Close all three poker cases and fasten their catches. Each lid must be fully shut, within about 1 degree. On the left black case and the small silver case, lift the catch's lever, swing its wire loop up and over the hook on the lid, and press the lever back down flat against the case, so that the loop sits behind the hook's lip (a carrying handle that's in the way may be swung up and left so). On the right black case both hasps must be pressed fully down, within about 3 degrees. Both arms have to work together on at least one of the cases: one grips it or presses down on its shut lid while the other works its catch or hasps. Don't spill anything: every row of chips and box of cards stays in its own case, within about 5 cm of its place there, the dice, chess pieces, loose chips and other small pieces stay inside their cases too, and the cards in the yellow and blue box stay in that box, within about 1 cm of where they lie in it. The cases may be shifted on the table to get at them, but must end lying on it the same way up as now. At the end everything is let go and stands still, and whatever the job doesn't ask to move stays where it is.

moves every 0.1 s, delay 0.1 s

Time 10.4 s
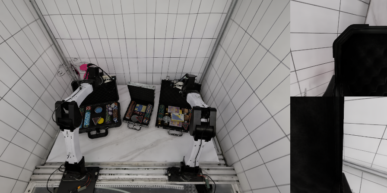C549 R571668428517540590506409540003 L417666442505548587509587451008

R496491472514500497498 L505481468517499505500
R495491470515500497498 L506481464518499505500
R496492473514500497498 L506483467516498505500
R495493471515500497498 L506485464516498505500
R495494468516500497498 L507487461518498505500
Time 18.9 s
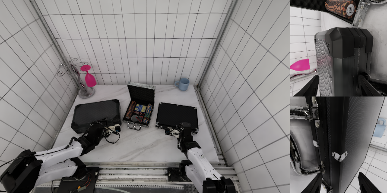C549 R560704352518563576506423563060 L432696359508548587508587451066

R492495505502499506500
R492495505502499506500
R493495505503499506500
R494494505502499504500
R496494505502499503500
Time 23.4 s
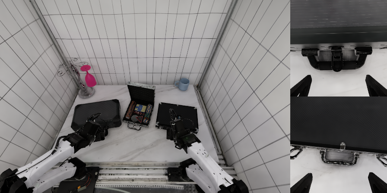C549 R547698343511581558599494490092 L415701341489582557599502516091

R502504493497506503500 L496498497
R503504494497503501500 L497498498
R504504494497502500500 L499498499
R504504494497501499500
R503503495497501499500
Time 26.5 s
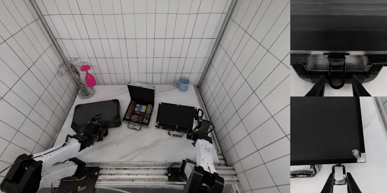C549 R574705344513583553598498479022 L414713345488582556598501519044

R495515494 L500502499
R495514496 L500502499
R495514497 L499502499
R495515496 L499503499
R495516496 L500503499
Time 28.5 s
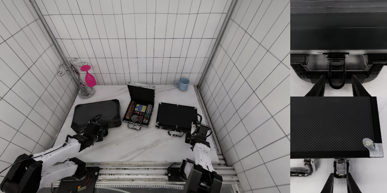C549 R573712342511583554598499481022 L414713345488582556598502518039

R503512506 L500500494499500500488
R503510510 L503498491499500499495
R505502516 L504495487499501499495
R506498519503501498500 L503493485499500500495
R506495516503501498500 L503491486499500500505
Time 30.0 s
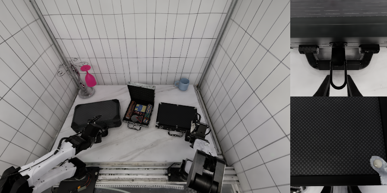C549 R574716346511583555598499481022 L414705340487581557598502518027

L502497495
L502497494
L502497495
L502496496
L502496496
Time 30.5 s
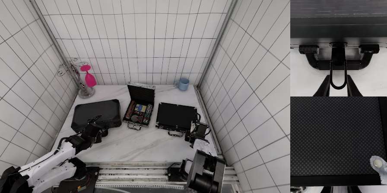C549 R574717346512583555598499481022 L414705340487581557598502519027

L502496496
R498496491 L502497495498498507540
R496492483 L503497495498497516540
R488481480 L501497497499495521540
R479478478497500501500 L494496500501491523526
R475482476493500503500 L489493501504490520518
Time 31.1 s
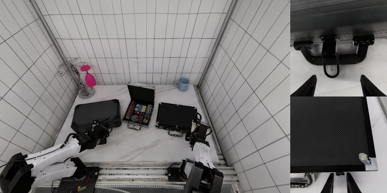C549 R573709346514578561598497481022 L418707338478582552597517514080

R469490480490501504500 L489489503506491517505
R466498483488503503500 L489490502506492515500
R464502487488504503500 L490491502504493514500
R468502491489507501500 L492492501504494513500
R472501495491509500500 L492492501504495513500
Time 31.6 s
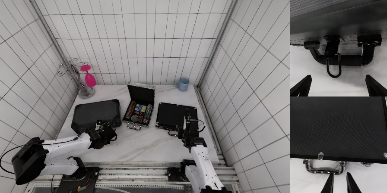C549 R557699347507578562599500489022 L418707338461576551592534520091

R472501498492510499500 L493493500503496513500
R486503496494510498500 L492492501503497511500
R488501498495510498500 L492492501503497512500
R485499500496509497500 L492492501503498514500
R474497503495506497500 L493493501501498517500
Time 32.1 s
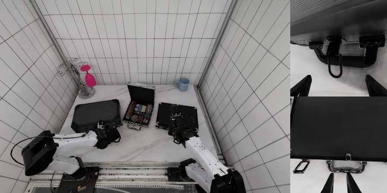C549 R543697350507581559599501486022 L418707338451571550587544522091

R484500500496506497500 L493493501502499514500
R487502502496507496500 L490492503500501514500
R485504504496507495500 L487493504498504516500
R482505506496505495500 L486494504496506516500
R483510510496504495500 L481494504496506515500
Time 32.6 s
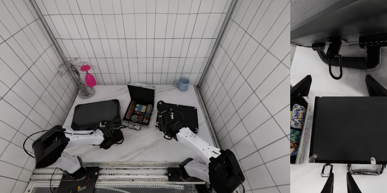C549 R530694354507582558599502485022 L417708339443566550581555520091

R487515514497505495500 L475493504497505512500
R494513511498504495500 L470493503498504509500
R501509505499503496500 L469493502500503507500
R508503499500503497500 L479492502501503506500
R509502497499502496500 L488494502501503506500
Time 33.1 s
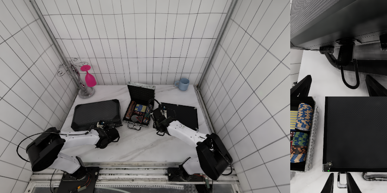C549 R522697359509583556599501483022 L409707339441564549578561515091

R509511493499502496500 L493495502501503506500
R509519489498502495500 L493496501501501505500
R507526485498502496500 L492496500501501505500
R507531481497501495500 L492495500501500505500
R508526484497501496500 L493496500501500504500
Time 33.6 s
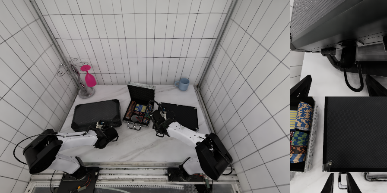C549 R522700358509582557598502482022 L408707340441563550577562513091

R508523487498501496500 L495496500501500503500
R508521488498502496500 L497498499
R508522487497502496500 L498499499
R509520488497501495500 L499500499
R510520489497501495500 L499500499
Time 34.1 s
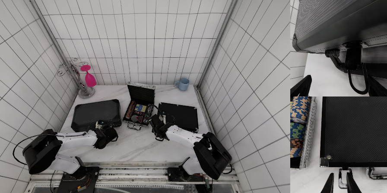C549 R521705356509581558598502482022 L407706340439560551575564514091

R511521488496501495500
R511522488496501495500
R511523488496501495500
R511522488496501494500
R511519489496501494500
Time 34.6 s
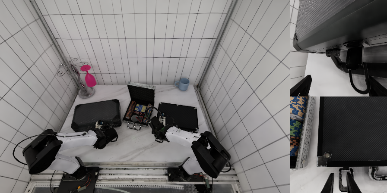C549 R521708355509581558598503481022 L407706340439560551575565514091

R511515489496501494500
R512513489496500495500
R512513489495500495500
R512513489495500495500
R512513489495500494500
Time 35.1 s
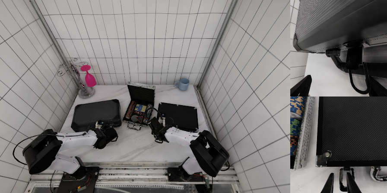C549 R521709355509581558598503481022 L407706340438560551575565514091

R511512490496500495500
R509509492496500496500
R509508492496500495500
R509507493496500495500
R508507493496500496500
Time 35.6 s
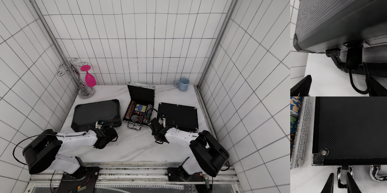C549 R521710354509581558598502481021 L407706340438560551575565514091

R508506494497500496500
R507505494497500496500
R506504495497500497500
R505503496498500497500
R504502497
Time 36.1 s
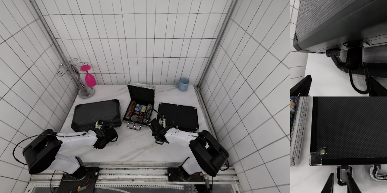C549 R522711353510582557598500482021 L407706340438560551575565514091

R503502498
R503502498
R503502498
R503501498
R502501499
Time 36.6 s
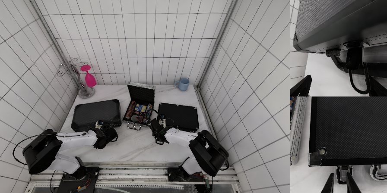C549 R522712352511582556598499482021 L407706340438560551575565514091

hold
hold
hold
R503505501500501501500
R505510502
R505510502
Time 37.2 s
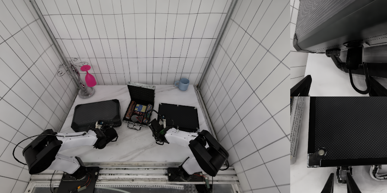C549 R523713352512582555598498482021 L407706340439560551575565514091

R504508506
R499502513502501503500
R498502514502501504500
R498501516503501504500
R498499517503500504500
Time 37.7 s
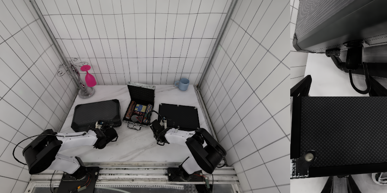C549 R525716352514583553598496481021 L407706340439560551575565513091

R498498517503500503500
R498497516503500503500
R497496514503501503500
R497494513503501503500
R497493513504501503500
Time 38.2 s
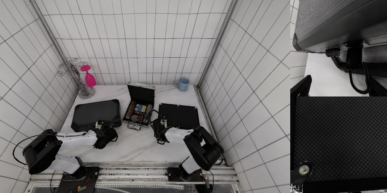C549 R526718354513584553598496482021 L407706340439561551575565513091

R497492513504501503500
R497492513504502503500
R497492513504502503500
R497492513504502503500
R497492513504502503500
R497492513504502503500
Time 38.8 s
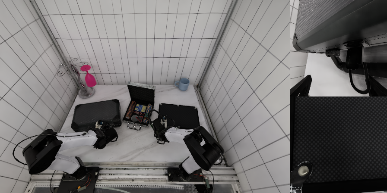C549 R526718354513584552598496482021 L407706340439561551575565513091

R497492513504502503500
R497492513505502503500
R495489504505502503500
R494485495505502503500
R505470484505501502520
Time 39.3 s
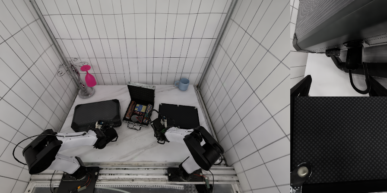C549 R526718353513585551598496482021 L407706340439561551575565513091

R516455476505502502520
R520442476507501506532
R520439477507500507522
R512459484504499505511
R502477494502499504500
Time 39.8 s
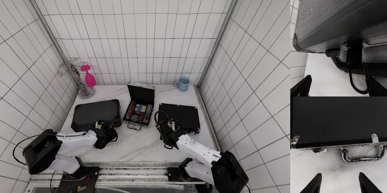C549 R537703341516583553598495479061 L407706340439561551575565513091

R490486504502498504500
R485485512505498507500
R481481516508498509500
R479479519510498511500
R480481518510498510500
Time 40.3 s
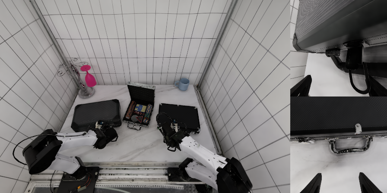C549 R540703337520585548597489479062 L407706340439561551575565513091

R484487514508498509500
R488493509505499506500
R491497506503499504500
R495498503501499503500
R497500501
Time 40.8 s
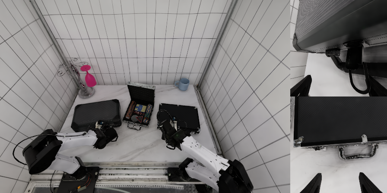C549 R536699341514583555598497480062 L407706340439561551575565513091

hold
hold
hold
hold
R493512505500499499479
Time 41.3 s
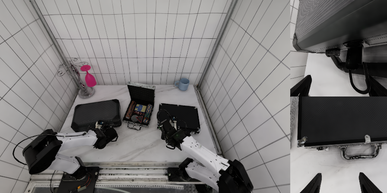C549 R536699341512583555598499481062 L407706340439561551575565513091

R484523510500497499479
R482527511500497499488
R482533511500497499481
R484530511501498500481
R485526512502499501490
